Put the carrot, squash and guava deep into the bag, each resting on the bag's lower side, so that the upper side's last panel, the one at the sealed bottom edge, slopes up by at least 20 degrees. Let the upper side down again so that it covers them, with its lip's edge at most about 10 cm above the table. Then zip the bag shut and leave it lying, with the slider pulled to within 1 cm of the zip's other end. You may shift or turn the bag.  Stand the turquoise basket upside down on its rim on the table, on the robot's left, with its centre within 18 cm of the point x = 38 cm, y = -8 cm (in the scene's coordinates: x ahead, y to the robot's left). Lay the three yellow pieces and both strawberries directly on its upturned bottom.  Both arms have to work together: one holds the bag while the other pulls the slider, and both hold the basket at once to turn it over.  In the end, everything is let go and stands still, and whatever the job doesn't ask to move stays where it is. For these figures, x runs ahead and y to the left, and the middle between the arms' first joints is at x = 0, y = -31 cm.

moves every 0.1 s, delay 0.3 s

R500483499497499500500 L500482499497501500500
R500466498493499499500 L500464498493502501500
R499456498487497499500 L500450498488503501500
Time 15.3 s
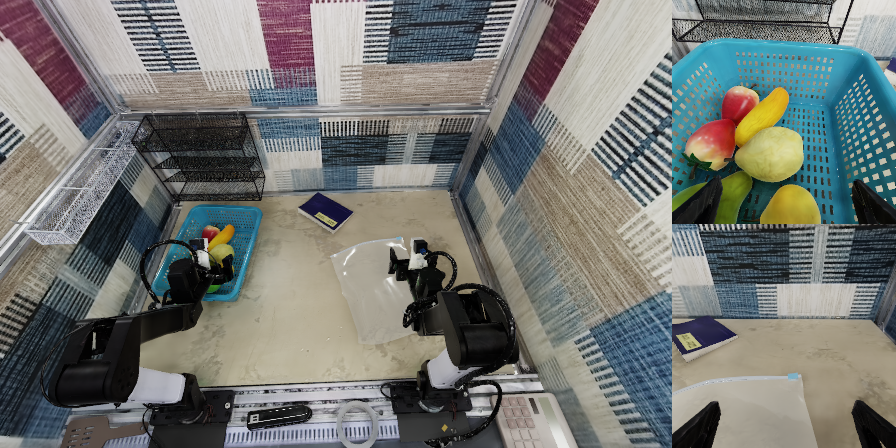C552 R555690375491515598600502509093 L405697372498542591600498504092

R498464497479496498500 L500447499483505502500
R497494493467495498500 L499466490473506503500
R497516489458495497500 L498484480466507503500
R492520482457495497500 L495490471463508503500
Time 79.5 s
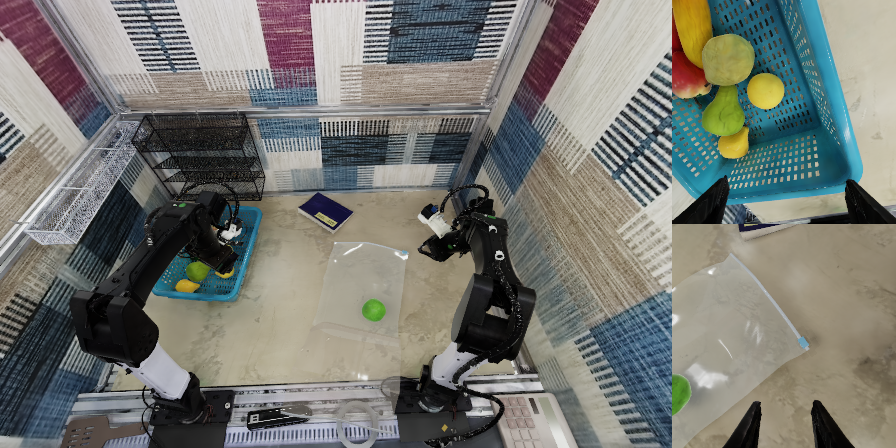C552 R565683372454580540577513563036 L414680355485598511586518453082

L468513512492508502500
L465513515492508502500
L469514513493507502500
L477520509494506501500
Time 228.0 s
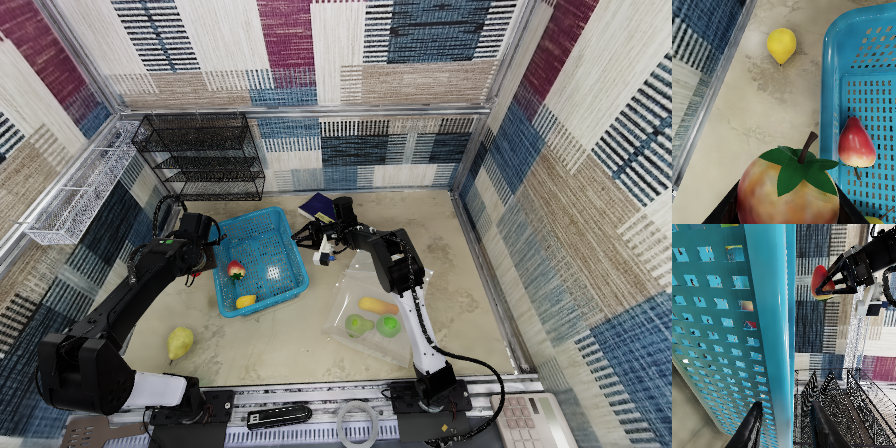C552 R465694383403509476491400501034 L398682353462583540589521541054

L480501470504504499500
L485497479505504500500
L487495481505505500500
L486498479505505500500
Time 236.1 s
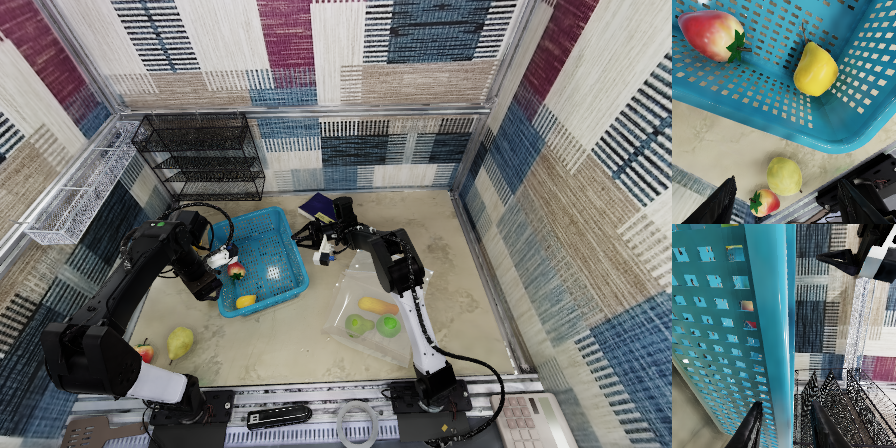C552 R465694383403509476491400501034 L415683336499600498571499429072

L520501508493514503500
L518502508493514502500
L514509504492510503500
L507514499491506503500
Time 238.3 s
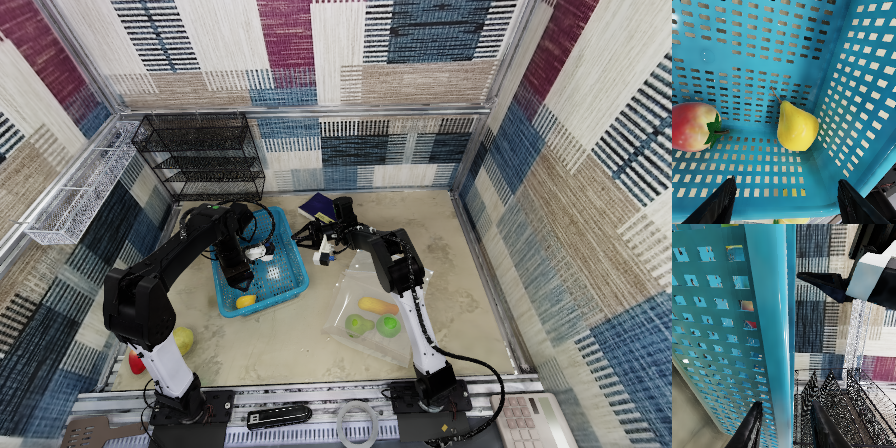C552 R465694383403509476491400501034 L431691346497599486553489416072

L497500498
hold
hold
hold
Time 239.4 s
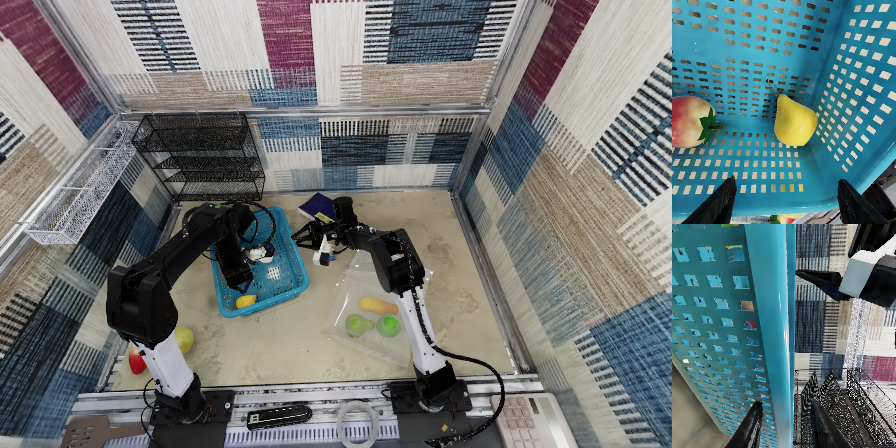C552 R465694383403509476491400501034 L430693344494598481553487416072

L497537496497506500500
L498528499498505500500
L499524501500504499500
L499522500501503499500
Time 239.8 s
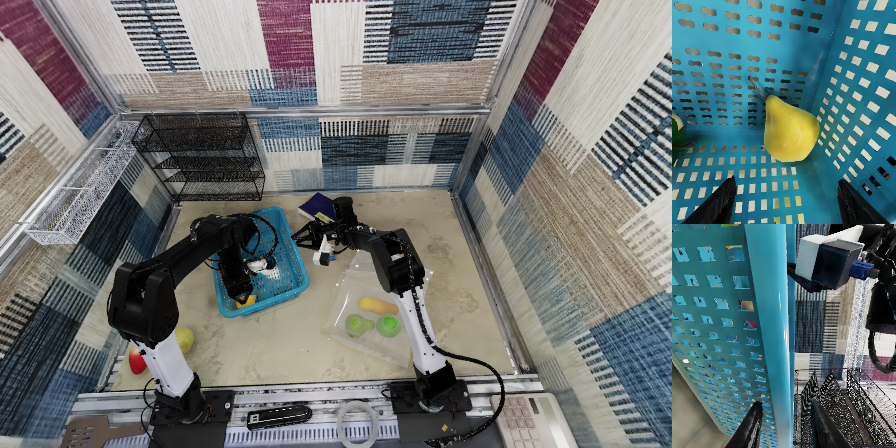C552 R465694383403509476491400501034 L428702340491597477551484415072

L499522498
L499520498
L499518498
L499517498
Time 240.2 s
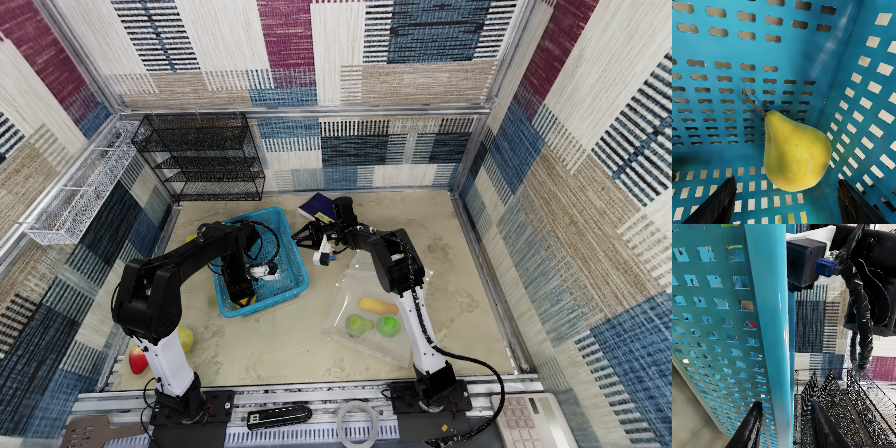C552 R465694383403509476491400501034 L428709340491597476549484414072

L498517497
L498517497
L498516496
L498513497
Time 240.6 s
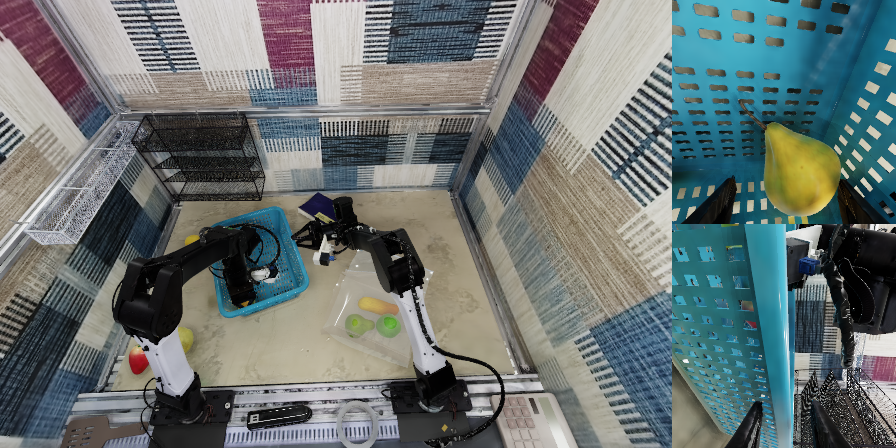C552 R465694383403509476491400501034 L428712340491597477549484414072

L499510498
L499508498
L498508497
L498507497
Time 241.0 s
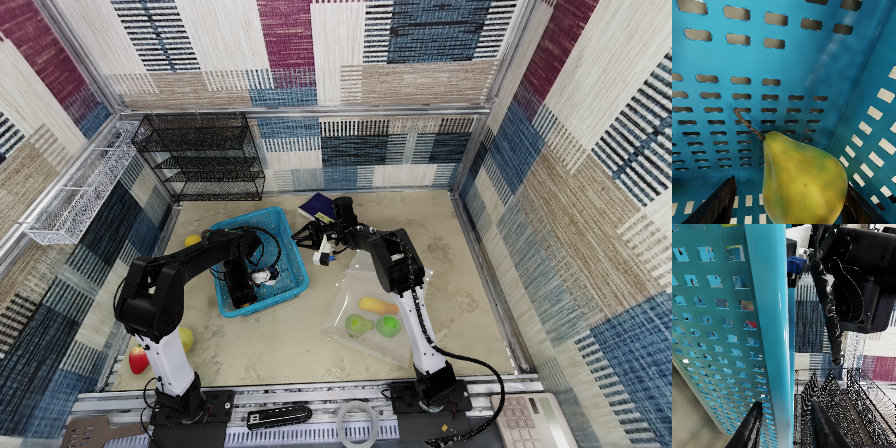C552 R465694383403509476491400501034 L428714340491597477549484414072

L498507497
L498506497
L499504499
L500502500
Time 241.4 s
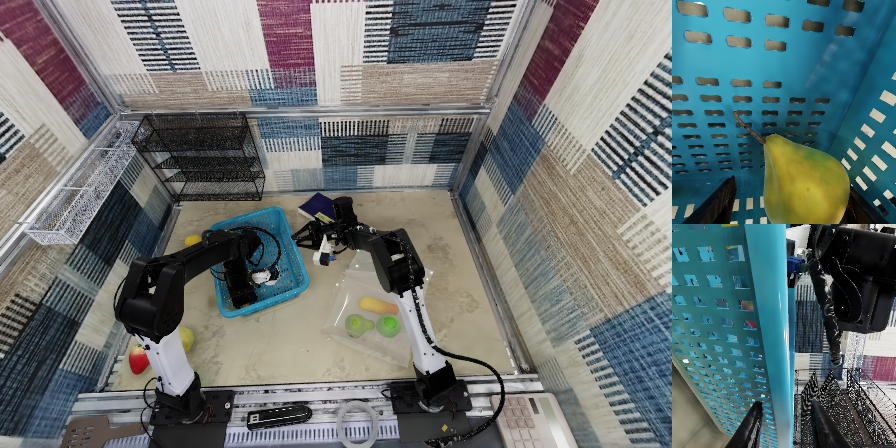C552 R465694383403509476491400501034 L428715340491597477548484414072

hold
hold
hold
hold
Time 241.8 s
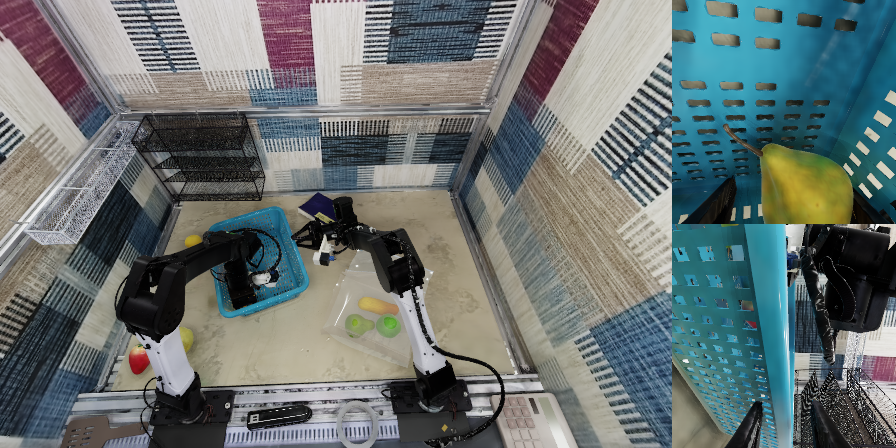C552 R465694383403509476491400501034 L428716339491597477547483413072

hold
L499500499499500500495
L499500499499500500495
L500500499499500500492
L500499499500500500492
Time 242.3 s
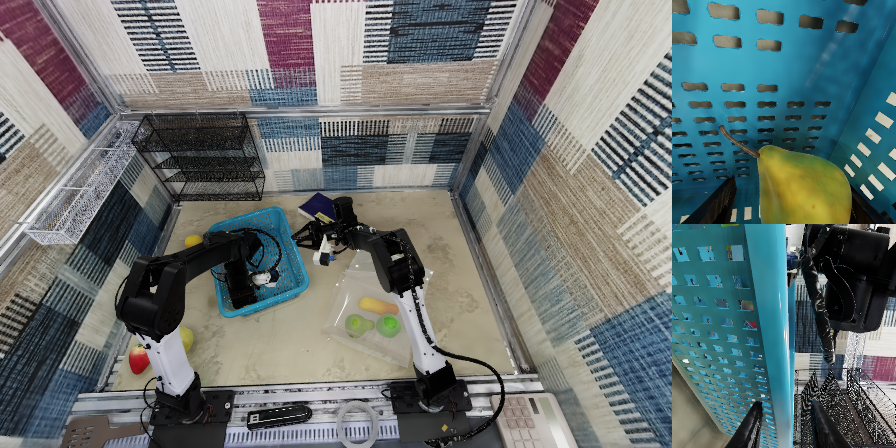C552 R465694383403509476491400501034 L428716339491597477547484413071

L500499499500500500492
L500499499500500500492
L500499499500500500492
L500499499500500500492
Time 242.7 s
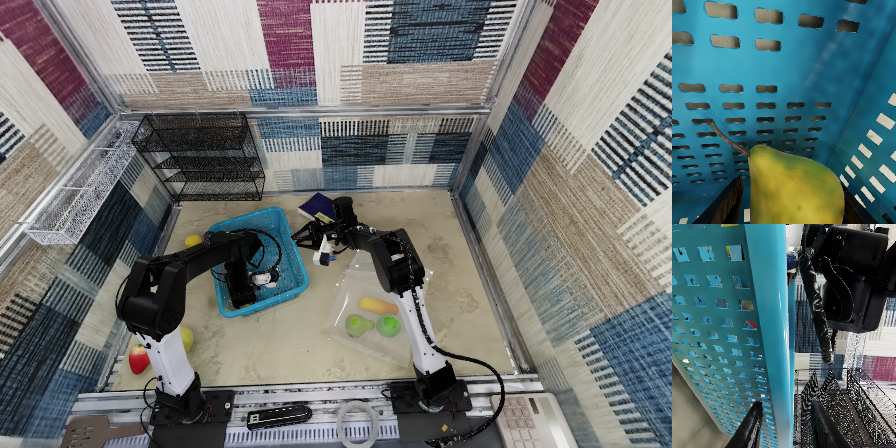C552 R465694383403509476491400501034 L428716339491597476547483413060

L500499499500500500492
L500499500500500500492
L500499500500500500492
L500499500500500500492
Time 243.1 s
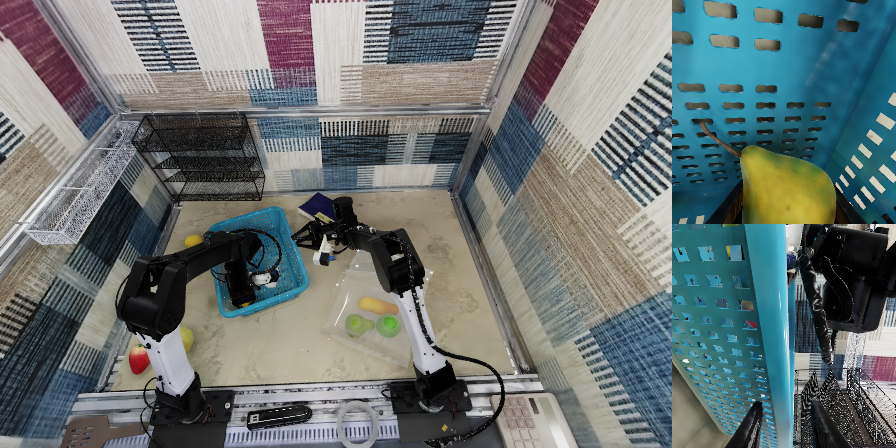C552 R465694383403509476491400501034 L428716339491597476547483413049

L500499500500500500495
L500499500500500500495
L501477505508500498506
L503455509515500496500
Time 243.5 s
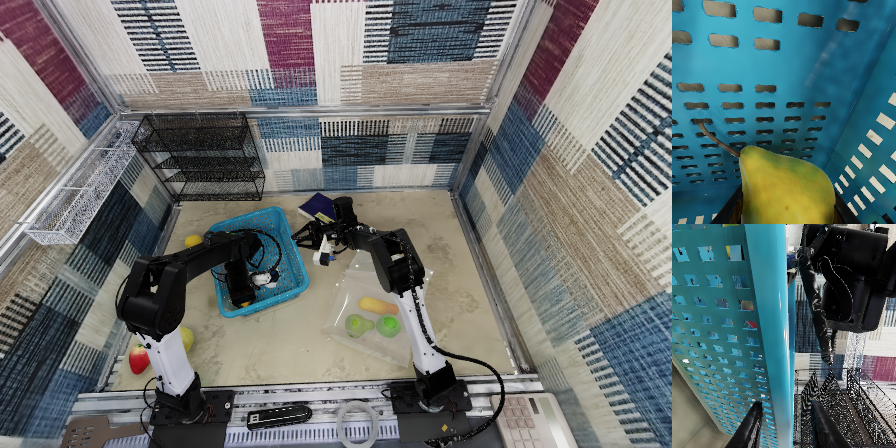C552 R465694383403509476491400501034 L428716339491597476547483413047

L504435514519499494500
L504424516518498494500
L505424518516498495500
L505428516513497496500
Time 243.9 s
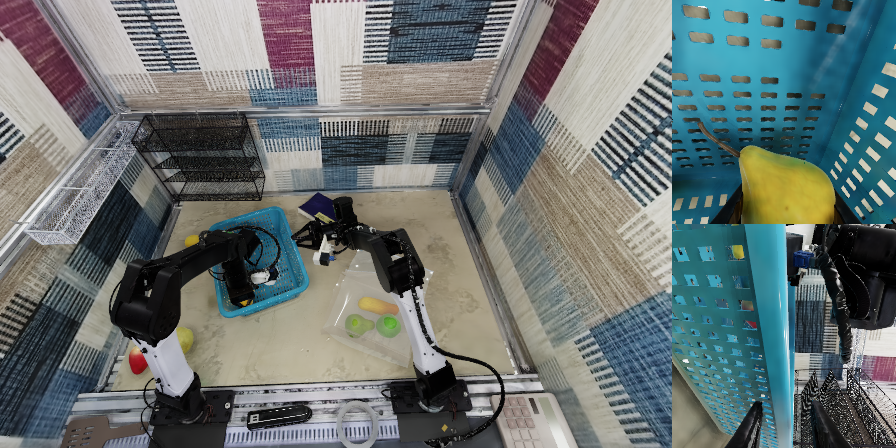C552 R465694383403509476491400501034 L428708340493599486546490412047

L505429511512497496500
L504427510512496495500
L508429500512496494500
L513433490512495492500
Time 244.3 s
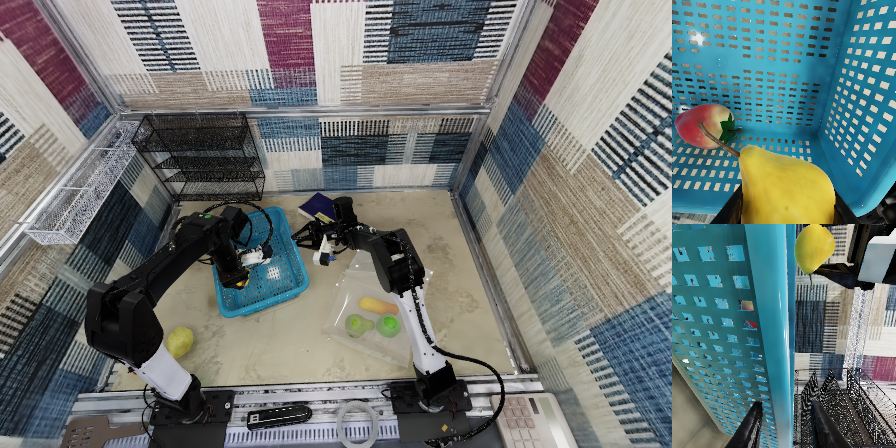C552 R465694383403509476491400501034 L430686347498600501547502412047

L517460473506496493500
L520484464500496493500
L521503460496496494500
L520514462494496495500
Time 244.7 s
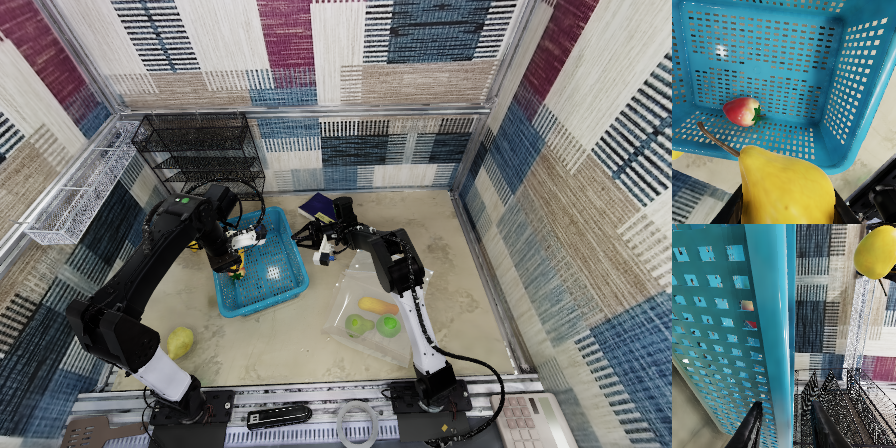C552 R465694383403509476491400501034 L432667346502599512548510413047

L521516465494495495500
L522514467496495494500
L523513469496494494500
L524514469496494494500
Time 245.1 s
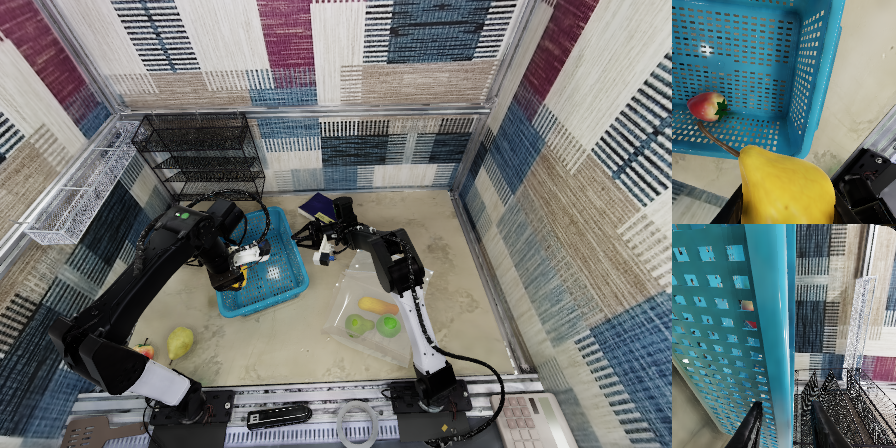C552 R465694383403509476491400501034 L437671331502600502548500412047

L524515470495494495500
L523518470495494496500
L523519470495494497500
L522520471495493497500
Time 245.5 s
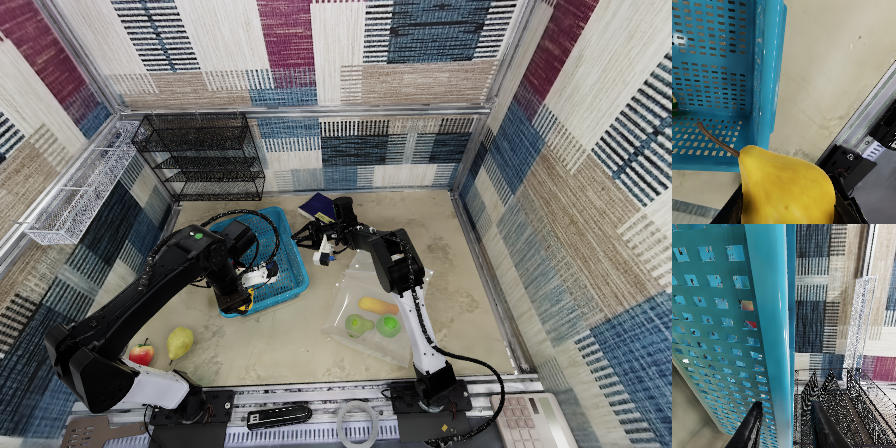C552 R465694383403509476491400501034 L442677319503600493549493413047

L520525476496493498500
L518531480496492499500
L517534484497493500500
L515538490497493500500
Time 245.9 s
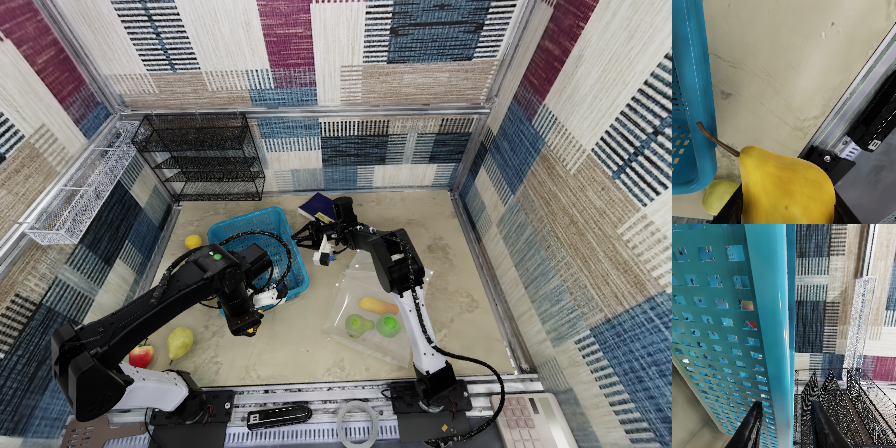C552 R465694383403509476491400501034 L446684309500599485550487414047

L514541496498493501500
L512542500498494501500
L512531503499495500500
L513526504501496498500
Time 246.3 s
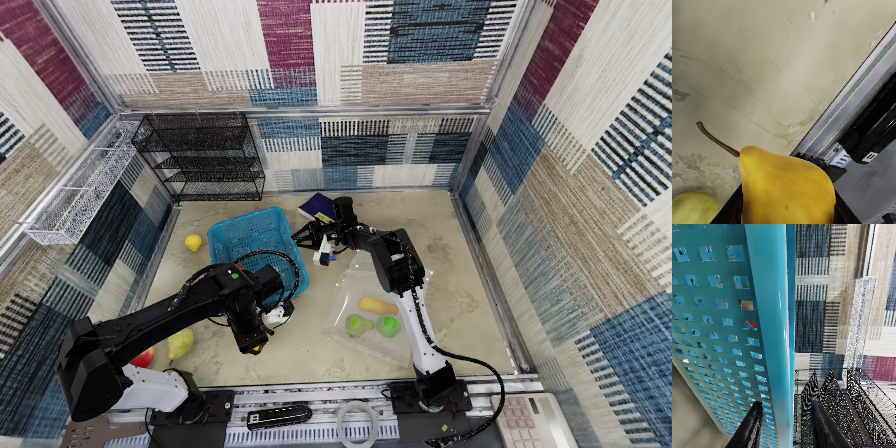C552 R465694383403509476491400501034 L448697302495598478554484418047

L512523504501497497500
L510523501500498498500
L509520501
L509517501500498498500
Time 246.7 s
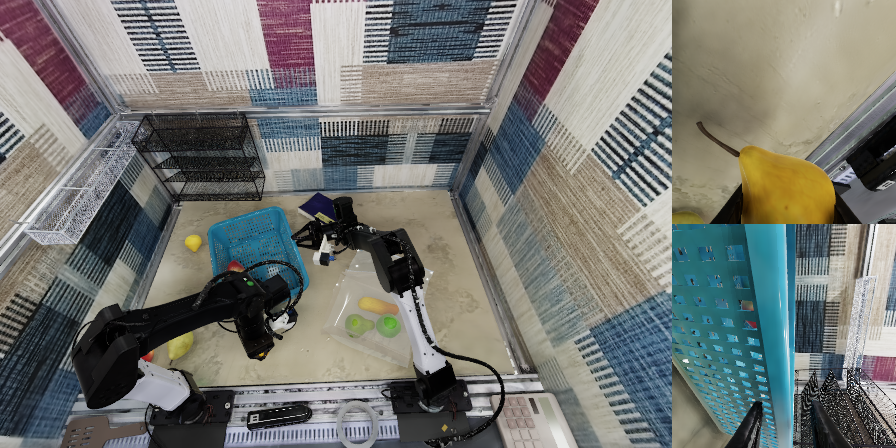C552 R465694383403509476491400501034 L448706301493597476557484419047

L508514501501498498500
L508512501500498498500
L507512501
L507512501
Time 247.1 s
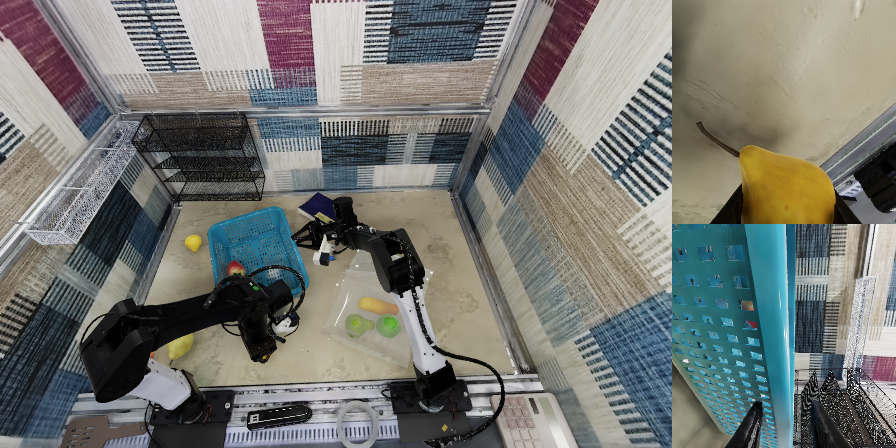C552 R465694383403509476491400501034 L449712301492597476557484419047

L506512500
L506508500
L507505500
L507503500500498498524
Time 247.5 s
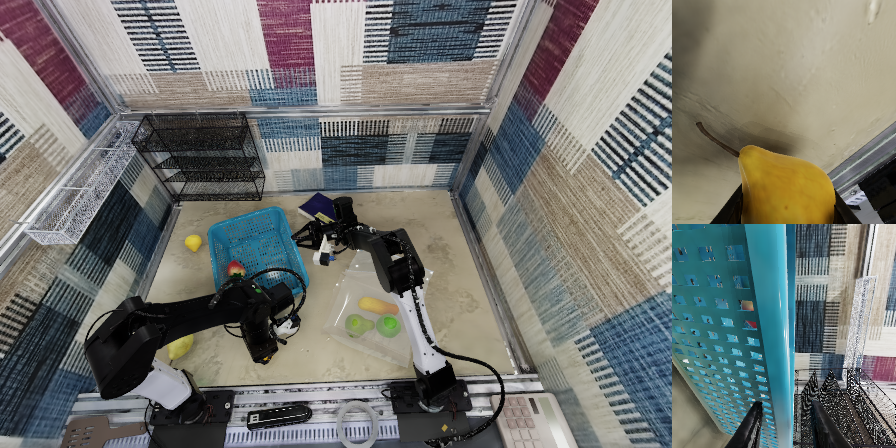C552 R465694383403509476491400501034 L449715301492597475557484419047

L506503500500498499524
L506503499500498499515
L505502500
L505502500
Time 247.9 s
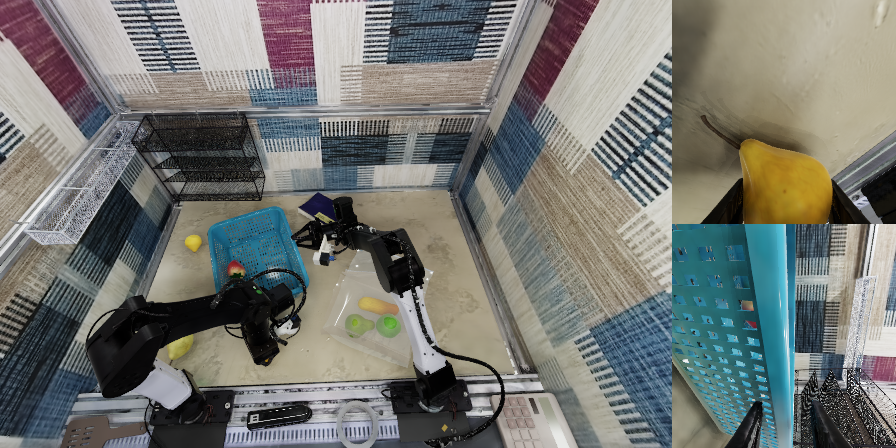C552 R465694383403509476491400501034 L449715301493597476557484419062

L503501500
L502501500
hold
hold
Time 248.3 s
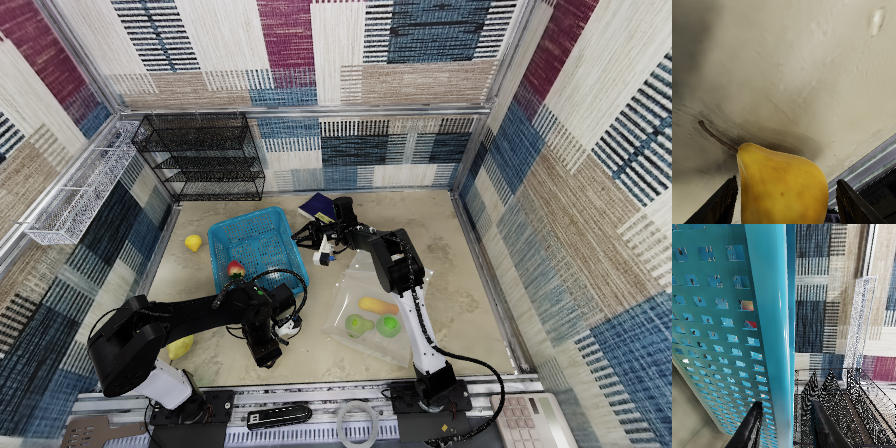C552 R465694383403509476491400501034 L450716301493597476558484420070

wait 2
L500477502
L500453504
L501438506502492501500
L500432506505485502500
